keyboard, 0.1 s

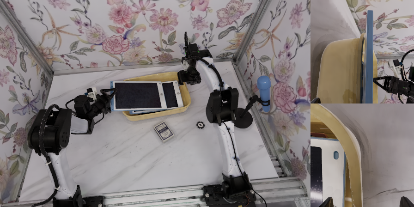R 145 782 639, -15 97 20, 98 12 18, 63. L -224 763 553, 61 17 77, 19 -98 7, 83. Camera 847, -2 84 55, 100 2 0

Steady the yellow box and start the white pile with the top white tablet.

R> d1 x42 L> x41
